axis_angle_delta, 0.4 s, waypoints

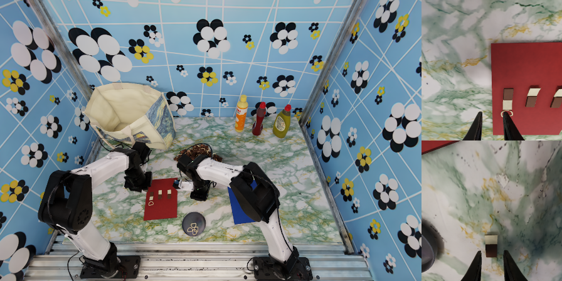R 269 -10 27, 0 0 -100, 98 -19 0, 23. L 286 240 57, -1 0 -100, 9 -100 0, 24. Camera -120 -60 886, 63 1 -77, 1 -100 -1

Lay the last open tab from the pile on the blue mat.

right position: 0.0 -0.3 -1.5; rotation: -0.04 0.62 0.78 0.8; gripper: 2.3
left position: 0.0 0.0 -0.1; rotation: -0.27 -0.04 0.96 0.6; gripper: 2.4
